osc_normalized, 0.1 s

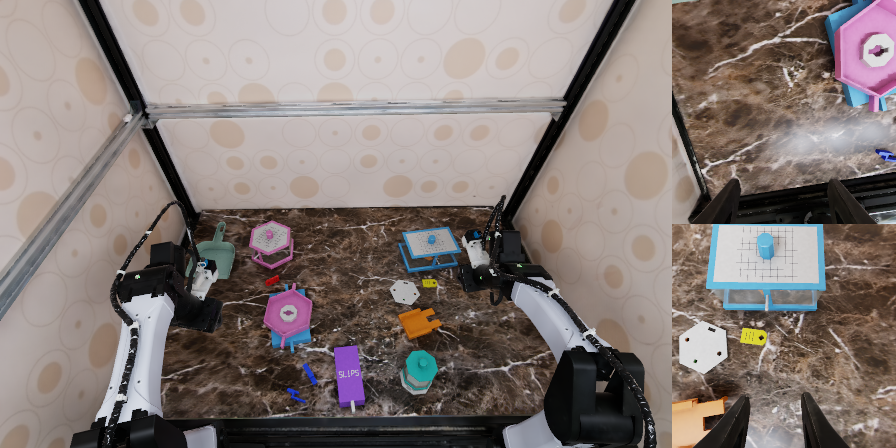R 404 -293 145, 57 12 -81, 20 -98 0, 38. L 245 349 191, 24 -4 -97, -16 -99 0, 61. Camera -109 38 907, 67 2 -74, 2 -100 -1

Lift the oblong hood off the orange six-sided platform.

[0.082, 0.025, -0.019, 0.010, -0.054, -0.002, 0.20, 0.000, 0.000, 0.000, 0.001, -0.004, 0.000, -0.28]
